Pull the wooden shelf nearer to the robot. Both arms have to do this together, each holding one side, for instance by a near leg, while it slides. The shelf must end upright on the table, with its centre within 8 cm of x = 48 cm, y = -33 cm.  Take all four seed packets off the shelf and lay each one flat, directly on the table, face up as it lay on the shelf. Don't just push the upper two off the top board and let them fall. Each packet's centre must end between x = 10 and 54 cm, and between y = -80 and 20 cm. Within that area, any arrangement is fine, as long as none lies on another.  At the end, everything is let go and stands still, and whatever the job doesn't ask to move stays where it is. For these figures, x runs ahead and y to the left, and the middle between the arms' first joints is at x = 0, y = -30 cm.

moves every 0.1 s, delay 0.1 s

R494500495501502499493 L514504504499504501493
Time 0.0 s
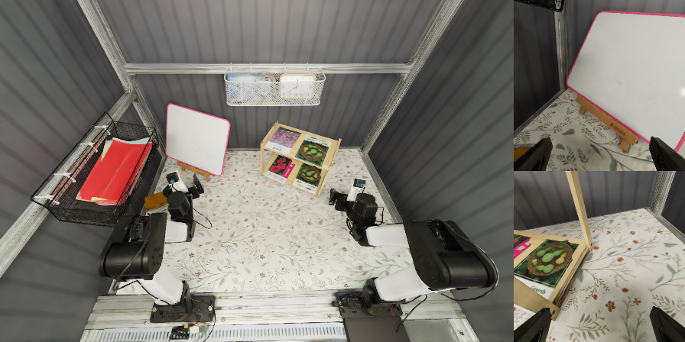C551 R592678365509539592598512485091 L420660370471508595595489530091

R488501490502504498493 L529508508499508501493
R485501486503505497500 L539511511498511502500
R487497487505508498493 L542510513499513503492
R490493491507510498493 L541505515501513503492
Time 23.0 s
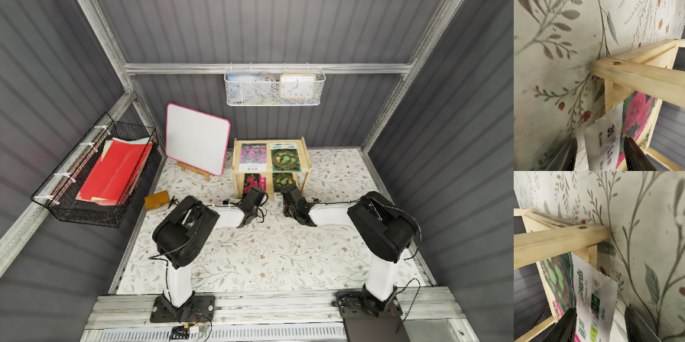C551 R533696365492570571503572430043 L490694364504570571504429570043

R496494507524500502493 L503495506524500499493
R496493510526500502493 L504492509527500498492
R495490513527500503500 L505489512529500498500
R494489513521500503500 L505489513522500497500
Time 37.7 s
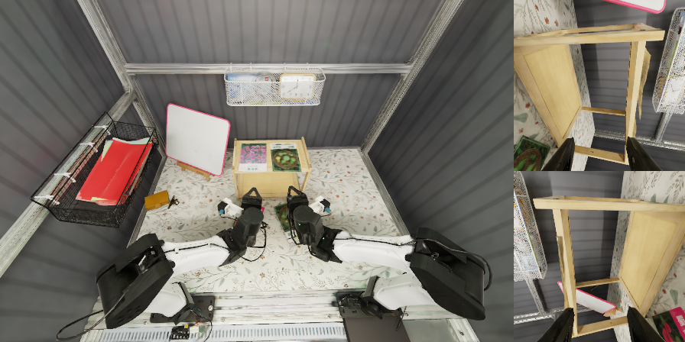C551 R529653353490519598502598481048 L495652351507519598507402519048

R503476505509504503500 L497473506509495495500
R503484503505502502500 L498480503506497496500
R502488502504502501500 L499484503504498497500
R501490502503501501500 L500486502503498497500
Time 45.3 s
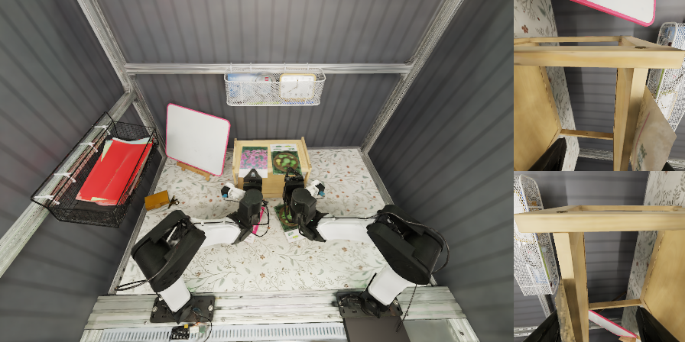C551 R530653369493512599500599488064 L493653367502513599503401513064

R499496501 L501494501502500498500
R499496501 L501494501502500498500
R500488501 L501487501502500498500
R500480501 L501479501
R500476497501501501480 L501475497502500498480
R500472493502501501480 L501472494502500498480
R499477493502500502489 L502477495503500498490
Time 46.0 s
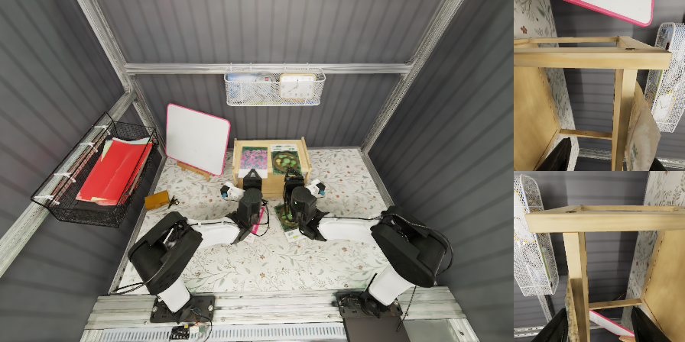C551 R530652369493513599500599487050 L492650366502513599503401513050

R500482496503501502500 L502485497
R501482499504501503500 L501490500
R501482499504501503500 L500490500
R501482499504501503500 L500490500
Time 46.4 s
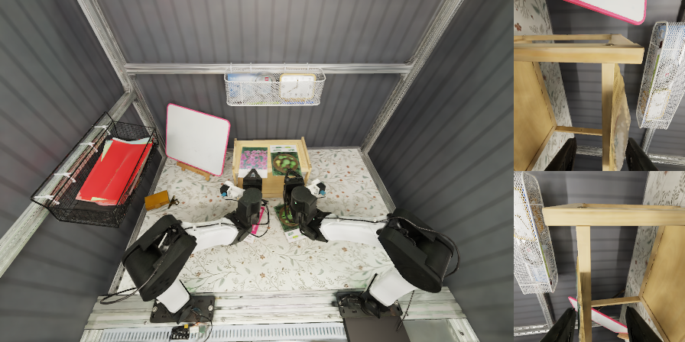C551 R530651368493515599501599485045 L493648365503513599502401513045

R501482499504501503500 L500490500
R501482500504501503500 L501490500
R501483501504501504500 L501490501
R501483501505501504500 L500491501
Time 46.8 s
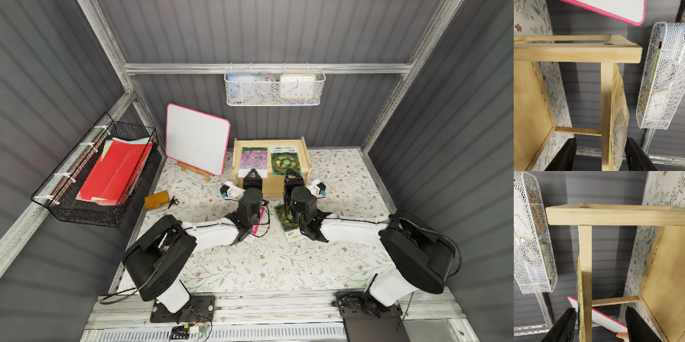C551 R530651367493515599502599485044 L493647365502512599502401512045

R500485502504501504500 L500494501
R499488502504501503500 L500498500
R499489502503500503500
R499491502503500502500
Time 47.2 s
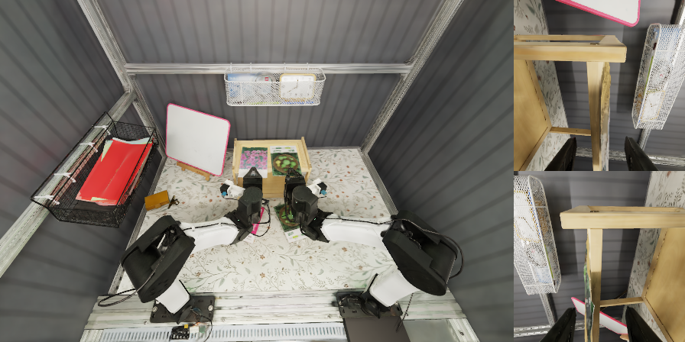C551 R530649367494513599500599487044 L493645365502511599501401511045

R499494501
R499497501
hold
hold
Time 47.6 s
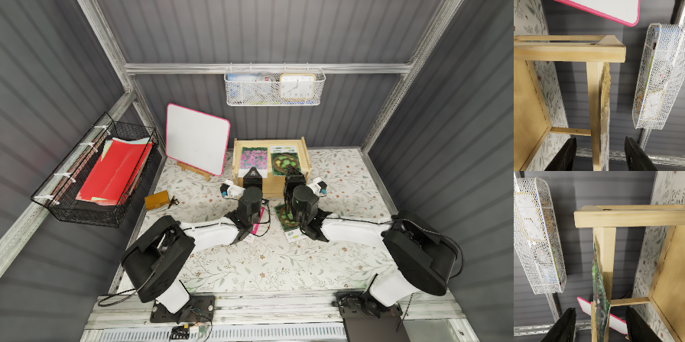C551 R530646367494511599498599489044 L493645365502511599501401511045

hold
R500502500
R500502500
R500502500
R500502500
hold
R500502500
R500502500
R500502500499500500495 L500501500499500500495
R500502500499500500495 L500501500499500500495
R500502500499500500491 L500501500499500500491
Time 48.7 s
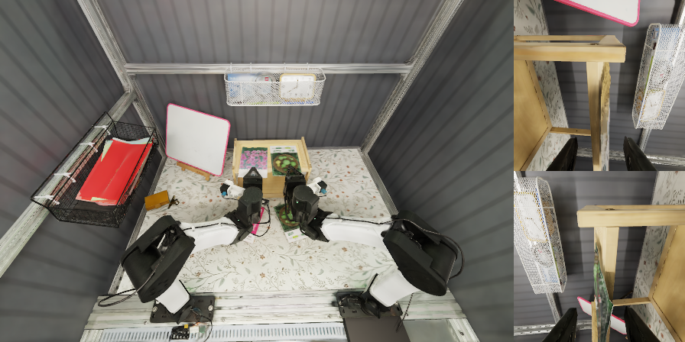C551 R530646367494511599499599489041 L493645365502511599501401511041

R500502500499500500491 L500500500500500499491
R500502500499500500491 L500499500500500499491
R500501500500500500491 L500499500500500499491
R500500500500500500491 L500499500500500499491
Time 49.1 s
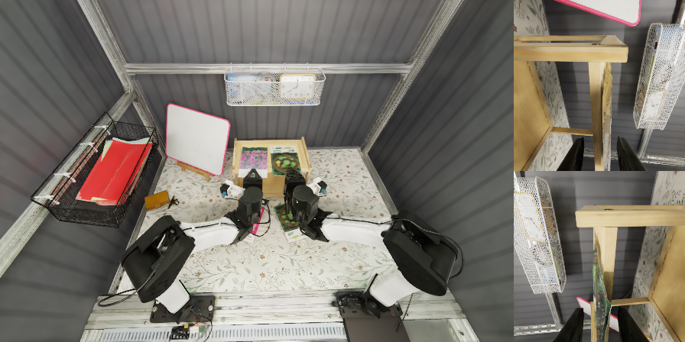C551 R530646367494511599499599489028 L493646365502512599502401512028

R500500500500500500491 L500499500500500499491
R500500500500500500491 L500498500500500499491
R500500500500500500491 L500498500500500499491
R500500500500500500493 L500499500500500500493
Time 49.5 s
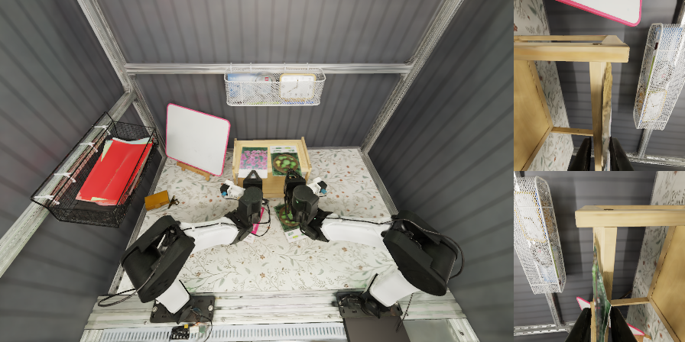C551 R530646367494511599499599489014 L493646365502512599501401512015

R500500500500500500495 L500499500500500500494
R500500500500500500495 L500499500500500500495
R500502500500500500495 L500500500500500500495
R500502500500500500495
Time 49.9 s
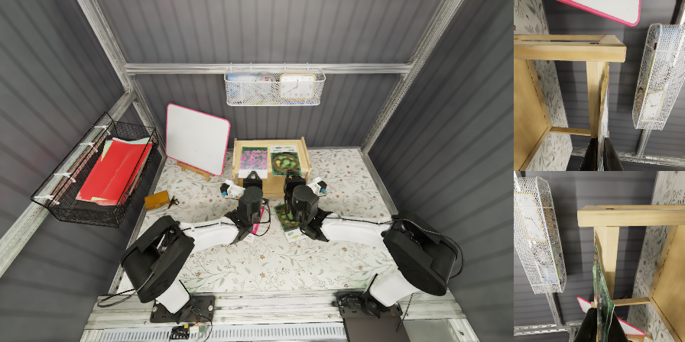C551 R530646368494511599499599489005 L493645365502511599501401511004

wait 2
L500501500500500500506
R502491497500500500506 L498491498
R504481495 L496480495
R506471493 L494470493
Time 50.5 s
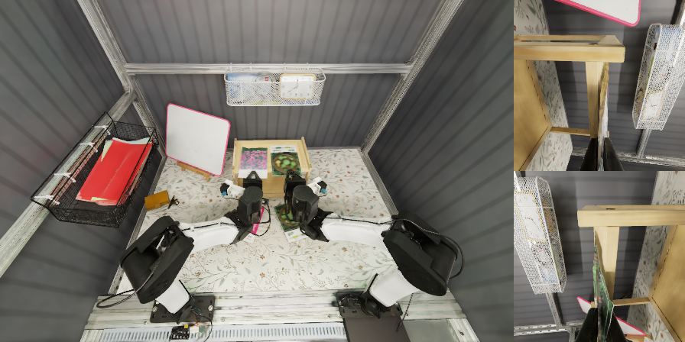C551 R530646367494511599499599489004 L493645365502512599501401512004

R507462493 L493465493
R505471495 L496477496
R503485497 L498494498
R501499498 L501506500498500503500
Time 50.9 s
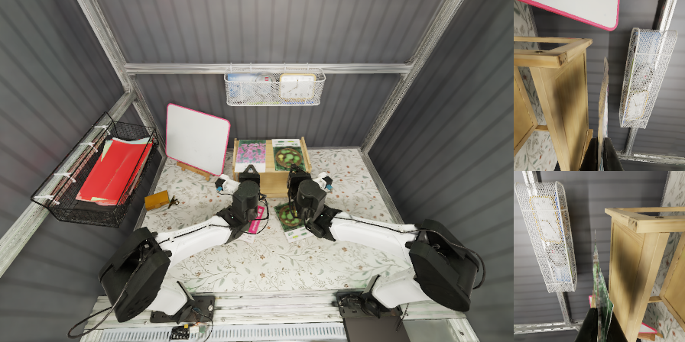C551 R532636366494509599497600491004 L491633363503509600498400509004

L501508500498500503500
L501506500
R500497500 L501505501
R500496500 L500505501
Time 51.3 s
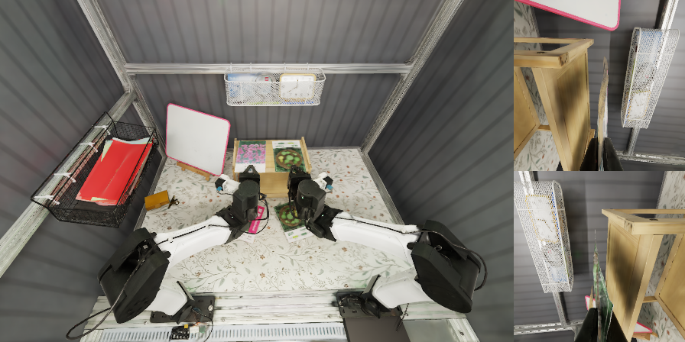C551 R532637365494512599500599488004 L491634363503510599499401510004

R500495500 L500505501
R500495500 L500504501
R500496500 L500504501
R501496500 L500504501
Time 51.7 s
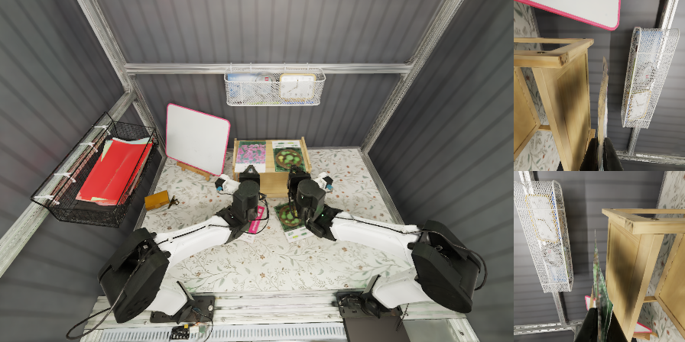C551 R532637366494511599500599488004 L491634363503511599500401511004

R501498500 L500504500
L500502500
hold
hold
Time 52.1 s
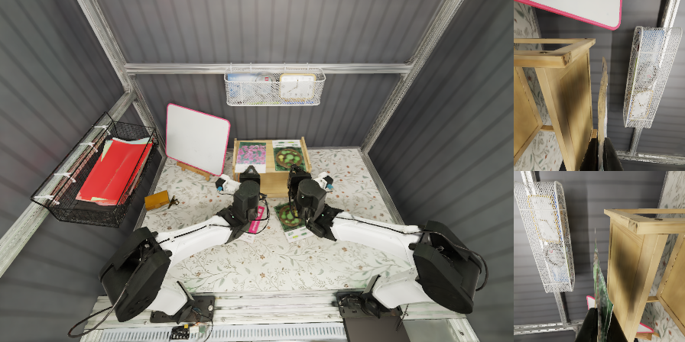C551 R532636365494511599499599489004 L491635363502511599501401511004

R514500494 L487500494
R528499489 L474500489499499500500
R539502484 L464498484
R542506484498499499500 L459489483501499498500
R540512484496498497500 L460488483
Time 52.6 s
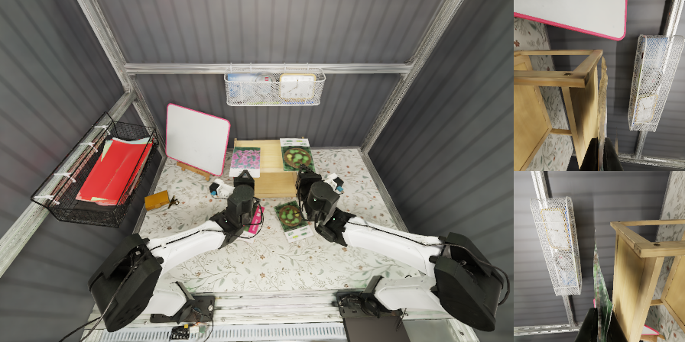C551 R541632362496508600496600492005 L484637359500513599503401513004

R536516484495497496500 L463493483
R535518483495496496500 L465498483499501500500
R535519484494496496500 L465499482
R534519484494495495500 L466499482
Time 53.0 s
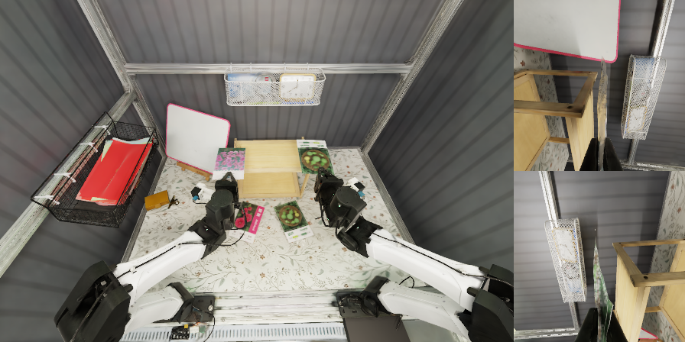C551 R555631356497507600495600493005 L470634354497512599500401512003

R533523484493495495500 L466504482498502501500
R531528483492495495500 L467508483497503501500
R522531487491494495500 L475510486496503501500
R518540489489494495500 L479519487494504501500
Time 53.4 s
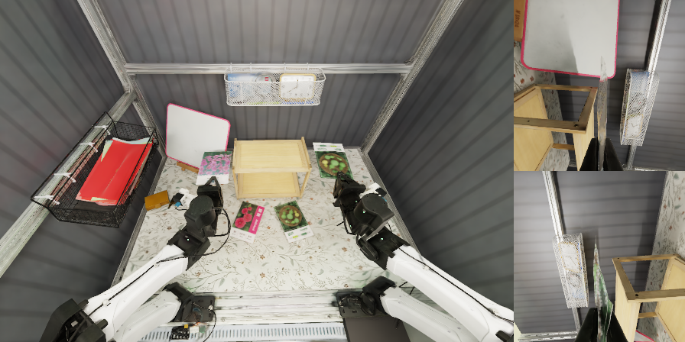C551 R570630351499507600494600493005 L457634349495512599500401512003

R516548490487493495500 L482528487492504500500
R510544492488494495500 L488526490493504500500
R504547494487494496500 L493530493492504499500
R500551496487494497500 L498533495492504498500
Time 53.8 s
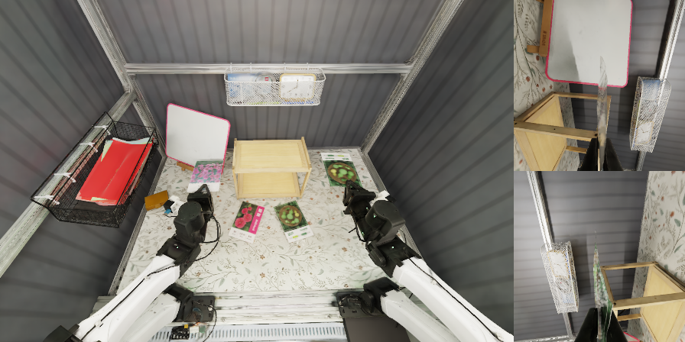C551 R578638348498514599496599486005 L450642346494519598501402519003

R500552496487495497500 L497534496492503498500
R500555497487496497500 L499539497491502497500
R498553499488496498500 L501540499491502497500
R497556500487497498500 L502541499492502496500
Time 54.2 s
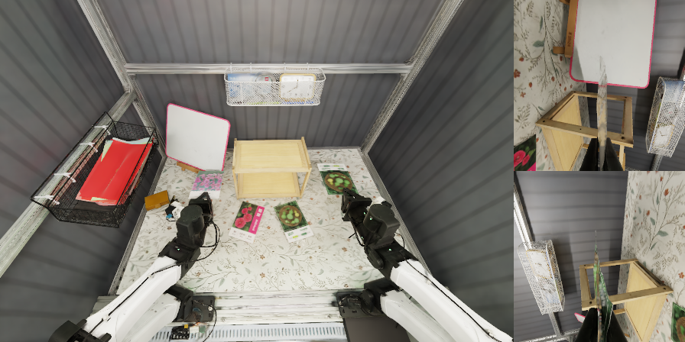C551 R578650347496524597498597476005 L449654345496529595503405530003

R498555500488498499500 L501540500493501495500
R498550500490498499500 L502537501494501495500
R499548499491498500500 L502534502495500495500
R499546499493499501500 L502533502496500494500
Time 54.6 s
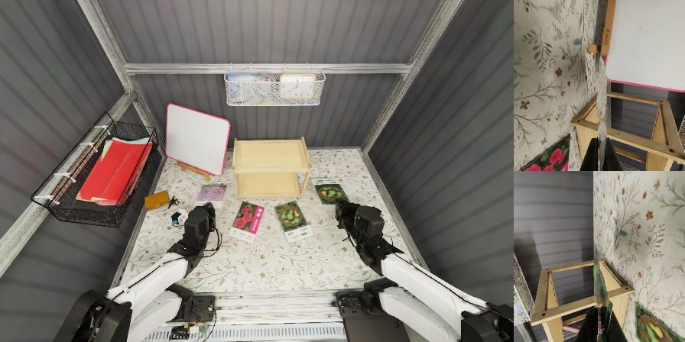C551 R577669347495540592501592460005 L449670344496543590504410543003

R499544500494499501500 L501532503497500494500
R499538500496499501500 L501526504499499494500
R499530500 L502520504502499494500
R499522501501499502500 L502516503502500495500
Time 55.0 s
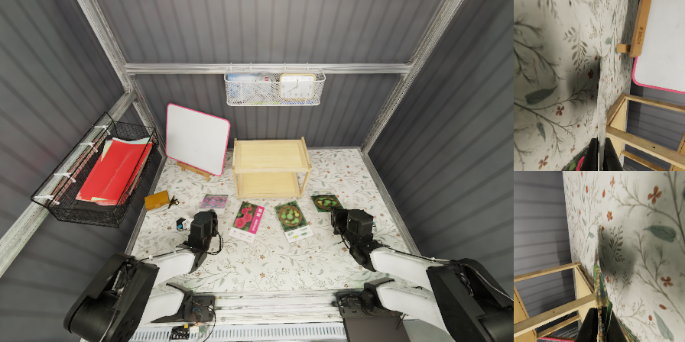C551 R577684346495549587503587451005 L449683344496550587503413550003

R500521499 L501519499500500496500
R501523496 L500521497498501497500
R502525492497499500500 L499523495496501498500
R502522490495499499500 L499521493495501499500
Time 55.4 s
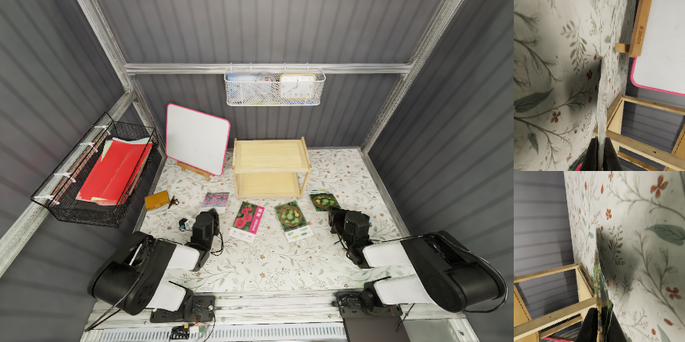C551 R577687349494545589500589455005 L449686347497545589500411545003

R503523489490499499515 L499522492489501499518
R503526489485499498515 L499523491485501499518
R502527491483499498509 L499521494484501499511
R500522494483499499511 L500511500485500498512
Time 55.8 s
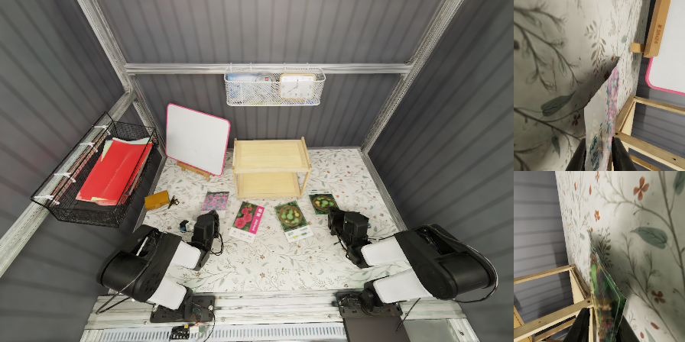C551 R577691348495551586501586449019 L449692345497554584502416554020

R501521494481499499511 L501507503485500497512
R502522491482500499506 L501506501487499497506
R502520489486500499500 L500507497490499497500
R502520487489499500500 L499507494493499497500
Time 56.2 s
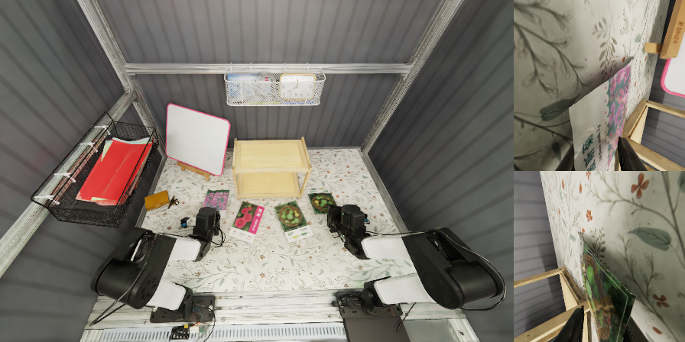C551 R577692350495558581502581442029 L449693347497562578502422562032

R502516488492499500500 L499502496497499497500
R501512492495499500500 L500498499499499497500
R501509493496500500500 L500496500500499497500
R501508494497500500500 L500496501
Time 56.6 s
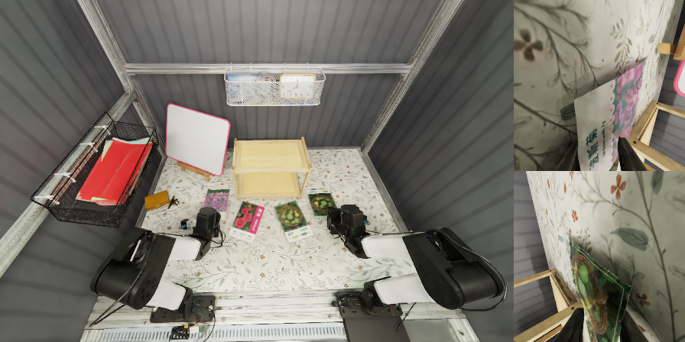C551 R577694348495563578503578437029 L449695345498566575501425566032

R501507495497500500500 L500496502
R501506496 L501497502
R501506496 L501498502
R500505496 L501498502
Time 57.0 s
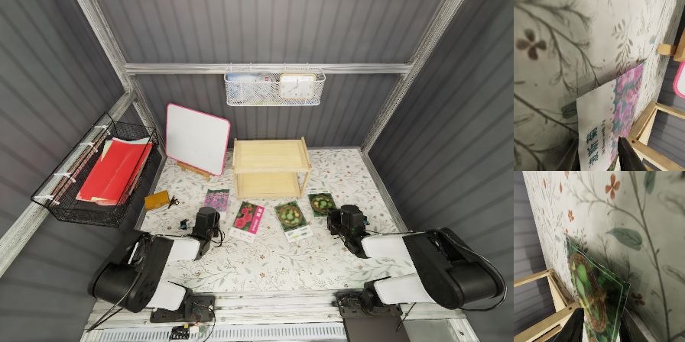C551 R577695347495564577503577436029 L449695345498566575499425566032

R500503498 L500498501
L500498501
hold
hold
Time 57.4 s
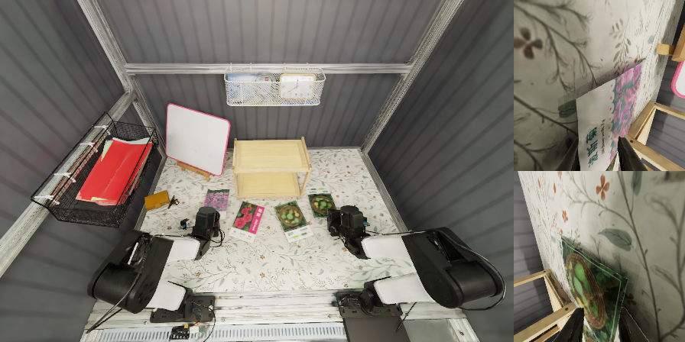C551 R577696347495565576503576435029 L449694345498566575499425566032

R501499491 L500499489
R502498481 L501498477
R503490472 L500494466
R503481471 L499493460
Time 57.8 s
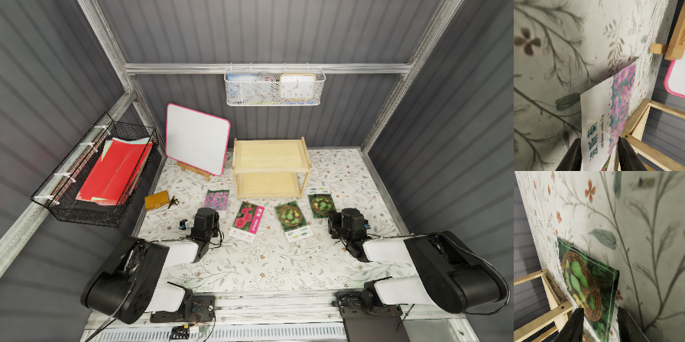C551 R578697343495566575502575434029 L450691343500564577498423564032

R502466472 L496480461496498502500
R503459469 L494470461495498503500
R505476474495501498500 L492485468492497504500
R505494482492502497500 L492503478490497505500
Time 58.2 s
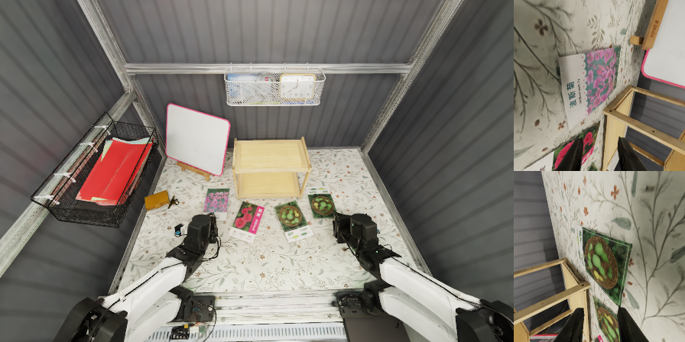C551 R577682336492558581500582442029 L451678334503557582496418557032

R505512488489502496500 L492521485488497506500
R504510492492501497500 L493523488489498506500
R502499499 L495514492494499504500
R501492503 L496508495497499503500
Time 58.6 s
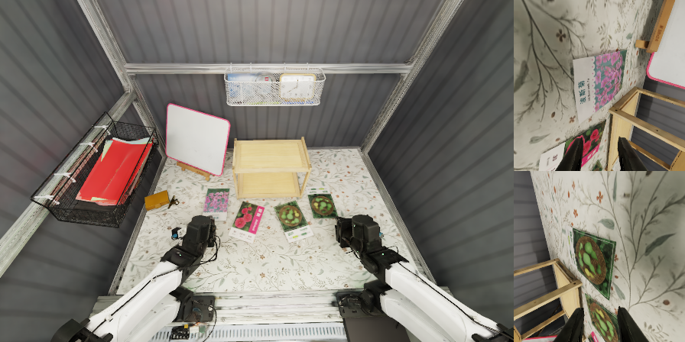C551 R578684332494565575502576435029 L450679331500564577498423564032

R501491504 L497505497498499502500
R501493504 L498504498
R501497502 L499504499
L500503499
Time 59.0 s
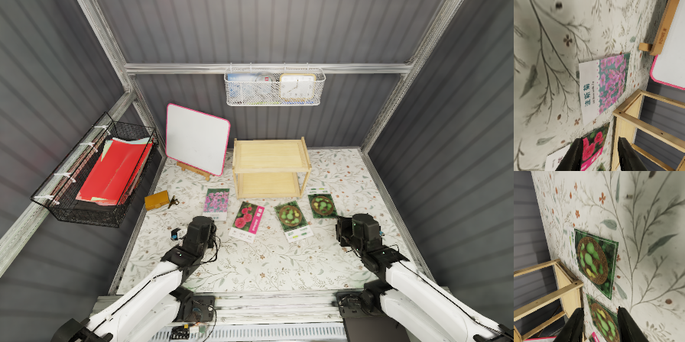C551 R578683332495565575502576435029 L449680330498565576499424565032

hold
hold
hold
hold
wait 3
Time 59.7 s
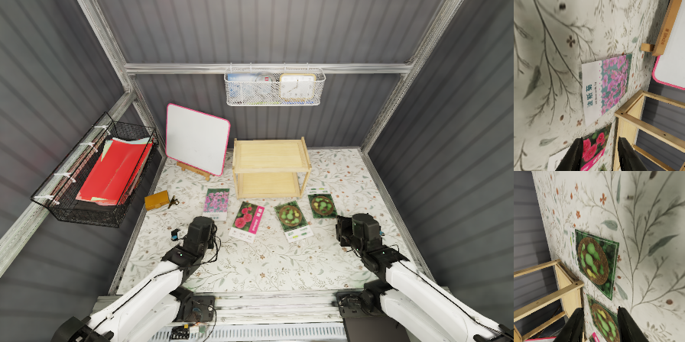C551 R579683332495565576502576435029 L449681329498566575499425566032

hold
hold
hold
hold
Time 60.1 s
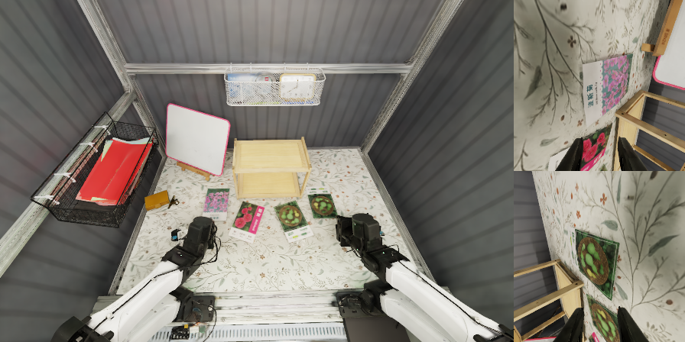C551 R579683332495565576502576435029 L449681329498566575499425566032

hold
hold
hold
